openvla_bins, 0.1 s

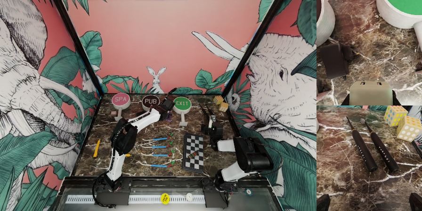R 387 143 952, 22 -35 91, 97 1 -23, 97. L 53 80 943, 15 15 98, 96 22 -19, 41. Camera 892, 1 -64 -77

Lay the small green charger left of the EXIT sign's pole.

128 128 128 128 128 128 255 137 123 132 128 133 134 0
